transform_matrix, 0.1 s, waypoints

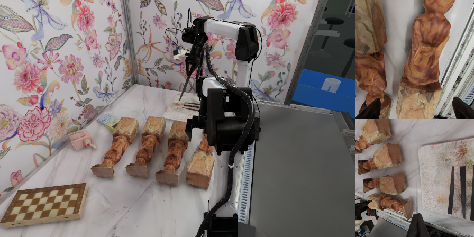R 292 -339 238, 20 45 -87, -9 -87 -48, 2. L 129 -6 124, 5 1 -100, -98 -20 -5, 95. Camera 11 595 675, 28 -75 -59, -94 -34 -1
right matrix: 0.975 -0.093 0.200 0.292 -0.176 -0.875 0.452 -0.339 0.133 -0.476 -0.870 0.238; gripper: 0.002
left matrix: 0.202 -0.978 0.053 0.129 -0.979 -0.202 0.010 -0.006 0.001 -0.054 -0.999 0.124; gripper: 0.095

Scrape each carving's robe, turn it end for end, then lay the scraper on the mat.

right matrix: 0.977 -0.083 0.196 0.292 -0.166 -0.872 0.460 -0.338 0.132 -0.482 -0.866 0.238; gripper: 0.000
left matrix: 0.440 -0.897 0.033 0.141 -0.898 -0.440 0.015 0.018 0.001 -0.037 -0.999 0.130
